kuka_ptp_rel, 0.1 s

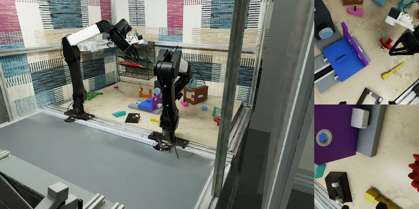R joints 6 73 50 -55 -36 3, 224 -183 116, 9 61 -79, 13 -79 -60, 32. L joints -64 86 110 -73 -11 -26, 197 -1 343, 44 -48 -76, -58 -80 16, 39. Camera -864 -705 576, 82 44 -37, 47 -88 0

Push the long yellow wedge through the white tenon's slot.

R: PTP_REL {A1 0.82, A2 -0.52, A3 -0.13, A4 -0.55, A5 1.06, A6 -2.89}
L: PTP_REL {A1 -0.04, A2 -0.01, A3 -0.06, A4 0.01, A5 -0.03, A6 -0.04}
L: GRIP(39.4)
